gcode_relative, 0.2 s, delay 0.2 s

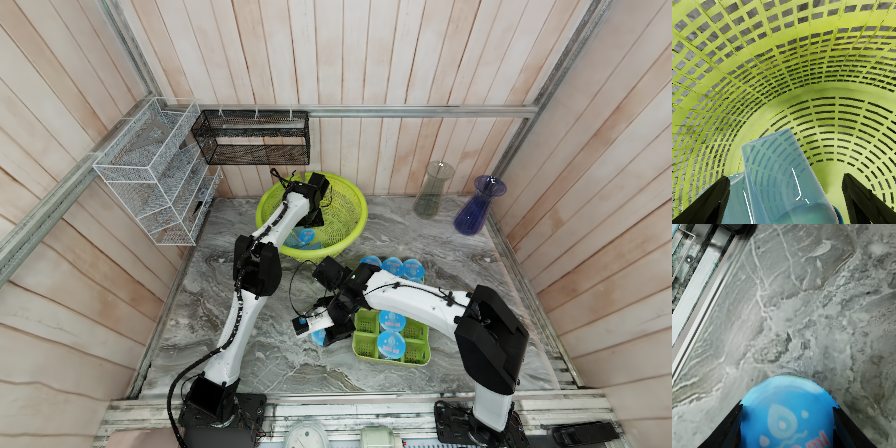R 173 76 79, -25 42 -87, 87 49 -2, 56. L 548 183 60, 32 25 -91, 32 -94 -14, 80. Camera -51 28 799, 63 4 -77, 6 -100 0

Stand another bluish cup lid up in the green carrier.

T1 G91 G1 X1.6 Y-7.5 Z27.5 A-1.9 B-0.2 C-6.5 S15.1
T2 G91 G1 X2.7 Y3.1 Z-8.4 A0.0 B0.0 C0.0 S80.9
